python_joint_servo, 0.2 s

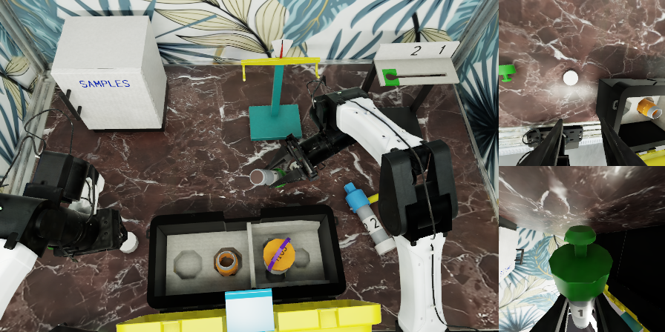R joints 15 133 105 -83 -66 56, 342 -50 109, -39 84 -37, -86 -47 -18, 32. L joints -10 64 59 -72 7 -18, 201 252 157, 18 -15 -97, 10 -98 17, 52. Camera -3 -2 843, 45 0 -89, -1 -100 0
right.servo_j([0.270, 2.330, 1.841, -1.442, -1.146, 0.977])
right.gripper.move(0.032)
left.servo_j([-0.168, 1.115, 1.035, -1.265, 0.121, -0.307])
left.gripper.move(0.052)

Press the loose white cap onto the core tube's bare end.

right.gripper.move(0.015)
left.servo_j([-0.132, 1.112, 0.942, -1.124, 0.101, -0.185])
left.gripper.move(0.051)
